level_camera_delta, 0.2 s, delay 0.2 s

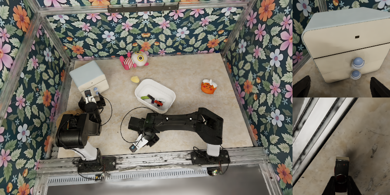R -6 947 250, -8 99 -10, -66 2 75, 17. L -340 893 503, -34 23 91, 94 8 33, 92. Camera 994, -1 87 49, 100 1 0

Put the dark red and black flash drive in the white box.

R521455549500501501483 L500500500
